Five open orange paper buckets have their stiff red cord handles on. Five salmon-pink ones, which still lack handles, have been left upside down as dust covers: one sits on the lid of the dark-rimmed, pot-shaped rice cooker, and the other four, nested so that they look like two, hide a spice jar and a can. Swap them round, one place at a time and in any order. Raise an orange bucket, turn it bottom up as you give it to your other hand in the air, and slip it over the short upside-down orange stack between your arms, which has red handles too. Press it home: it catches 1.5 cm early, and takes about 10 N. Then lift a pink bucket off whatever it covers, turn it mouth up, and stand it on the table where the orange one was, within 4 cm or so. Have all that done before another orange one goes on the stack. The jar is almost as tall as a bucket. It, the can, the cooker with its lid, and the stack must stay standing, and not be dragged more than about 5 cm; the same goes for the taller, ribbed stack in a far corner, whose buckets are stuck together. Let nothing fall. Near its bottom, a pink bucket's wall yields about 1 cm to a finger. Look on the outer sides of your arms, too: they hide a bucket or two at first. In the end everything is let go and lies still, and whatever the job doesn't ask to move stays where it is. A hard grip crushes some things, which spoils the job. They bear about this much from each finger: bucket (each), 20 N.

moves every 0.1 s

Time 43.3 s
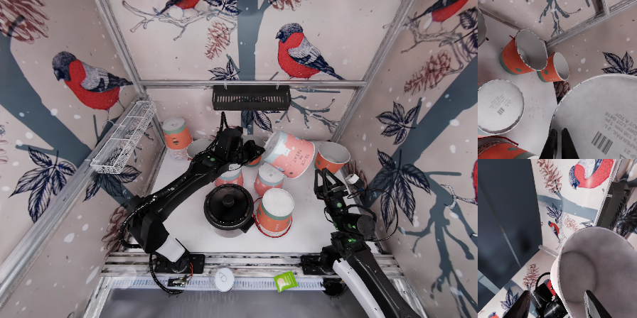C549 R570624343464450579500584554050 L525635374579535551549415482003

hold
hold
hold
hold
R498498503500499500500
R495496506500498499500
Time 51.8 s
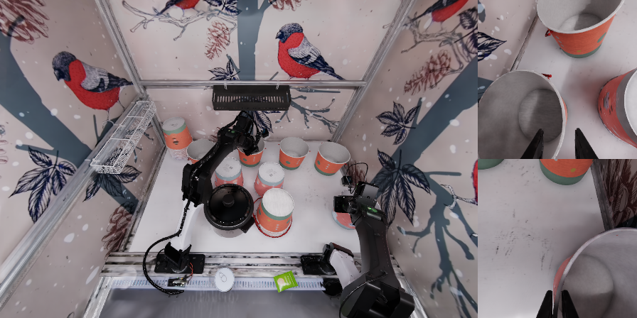C549 R613684346519579559598486487007 L521671414553574540537522410027

R505500503502501497500 L501496500
R504500502 L501496500
R503501502 L501497500
R503501501 L501497500
R503502500 L501497500
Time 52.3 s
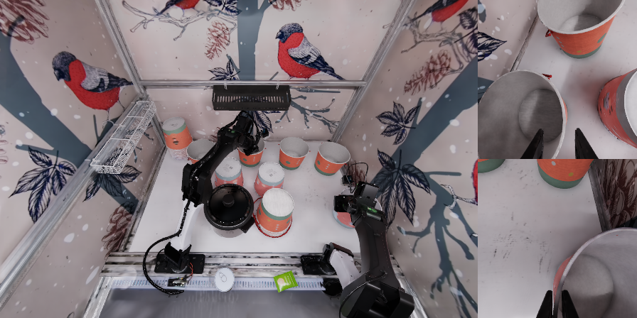C549 R613684347520577560598485487007 L521671414553574540537522410027

R502502500 L501497500
L501497500
L501497500
L501497500
L500497500
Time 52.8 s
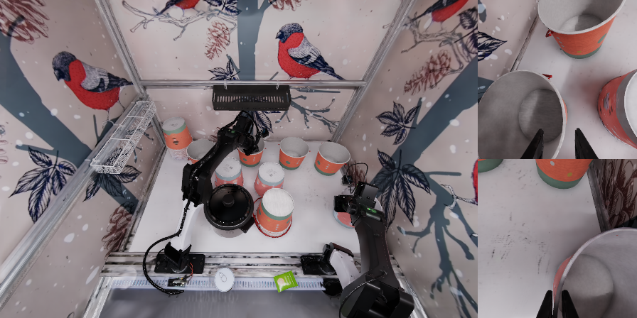C549 R613684347521577560598484487007 L522671414554574540538522410027

L500497500
L500498500
L500498500
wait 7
R500500499500500500520 L501505501501501500510
R500500500500500500520 L503512502501501500510
R499500500500500500512 L505525503500501500506
L506534503
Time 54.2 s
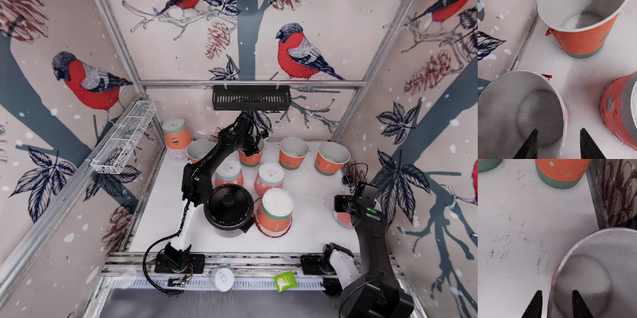C549 R614684347521577560598483487026 L522675415554574541538522410036

R499494497 L507533505
R499488495 L508529508
R496471489 L508525510
R494454486 L507530510
R479447490505498510500 L505534506
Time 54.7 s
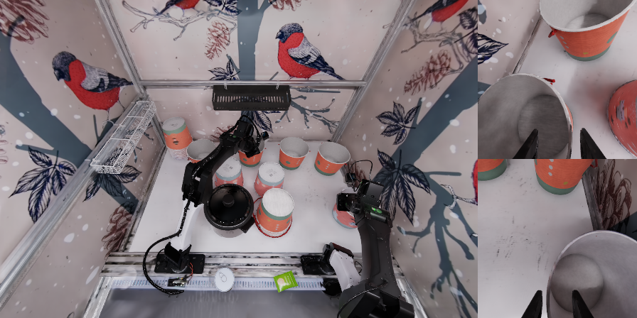C549 R613674345522575562598483486026 L524678418555571544538525411036

R463452494508497520500 L504535502496501502500
R445464499509494531500 L502531500496501502500
R434467503510492538500 L502528499496501502500
R429464506512490542500 L501526499496501502500
R430459507512490544500 L501526498496501502500
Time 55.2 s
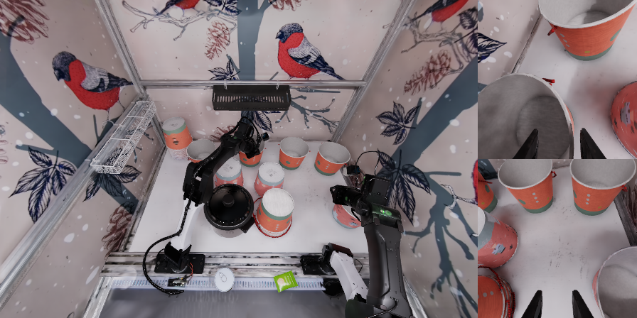C549 R595660346493567574598517494026 L524680419555571544538525411036

R433454507512490544500 L501525498496501502500
R435448508513489544500 L501520498496501502500
R438442507513488544500 L501509499
R441440506512487544500
R447442504510486541500 L501494499
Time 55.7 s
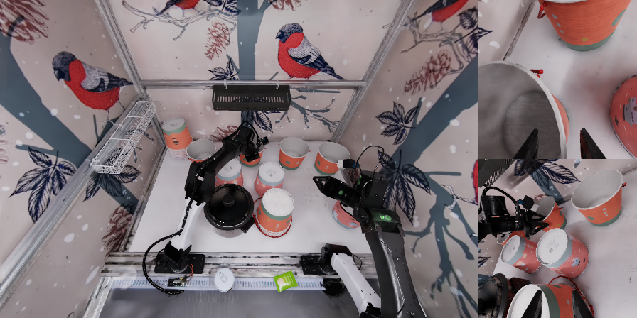C549 R573644349455542579578562512026 L524688418554574540537522410036

R452445502509485538500 L501493499
R464456501506487530500 L501493499
R473464500505490523500 L501493500
R483475499504493514500 L501493500
R489484499502495509500 L501495500
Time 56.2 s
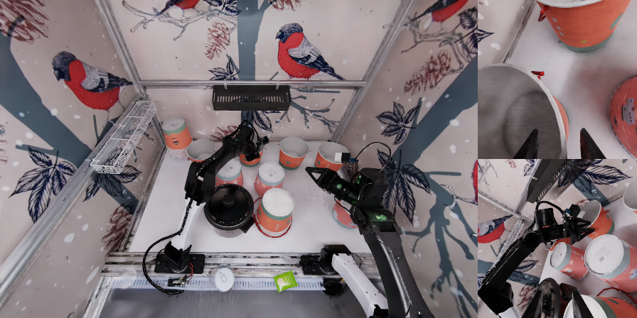C549 R563632350437520575555580524026 L524687418554574540537522410036

R493491499501496505500 L500498499
R494494499501497503500
R495496499501497502500 L500498500
R495496499501497502500
R496497499 L500498500
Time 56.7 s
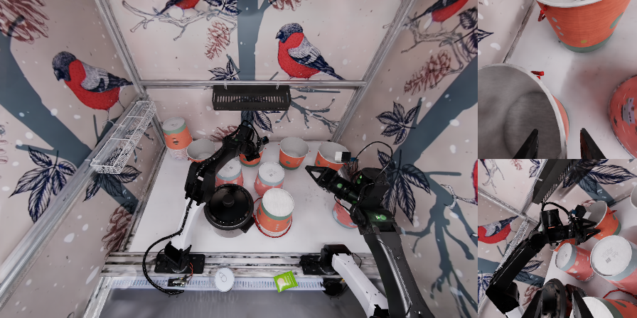C549 R562630349435517574552582526026 L524687418554574540537522410036

R497499500
hold
hold
hold
hold
hold
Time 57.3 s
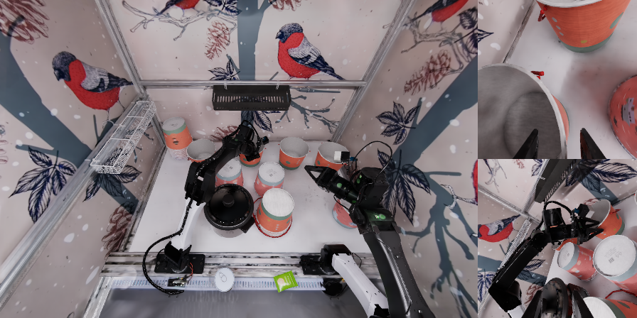C549 R561630350434517573550582527026 L524687418554574540537522410036

L500498500500500500471
L500498500500500500471
L500498500501500500485
hold
hold
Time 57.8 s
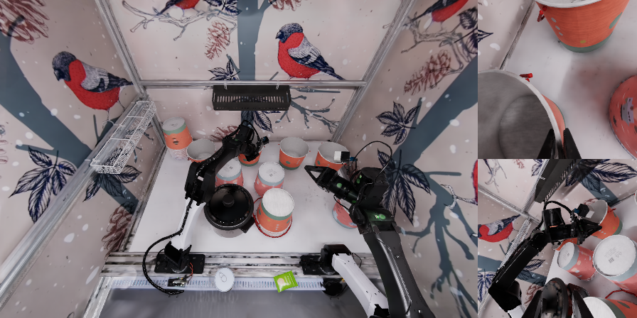C549 R561630350434517573550582527026 L524687418554574540537522410006

hold
L500499500501499500507
hold
hold
hold
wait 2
